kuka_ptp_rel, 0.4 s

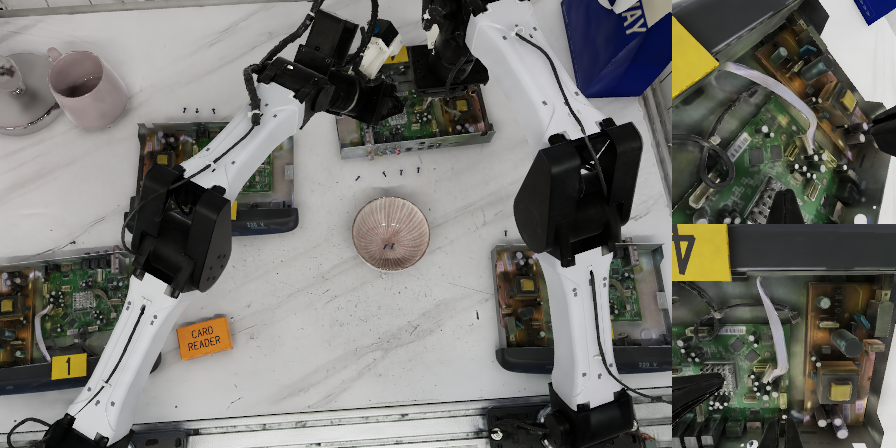R joints 14 141 133 -75 2 11, 495 -185 81, 14 0 -99, 5 -100 1, 4. L joints -33 160 142 -34 35 -9, 497 -127 35, 11 -76 -64, -63 -55 55, 0. Camera 39 -1 833, 32 -2 -95, -7 -100 0

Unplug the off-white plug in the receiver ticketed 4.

R: PTP_REL {A1 -0.01, A2 0.22, A3 0.31, A4 -0.18, A5 0.00, A6 -0.01}
R: GRIP(0.0)
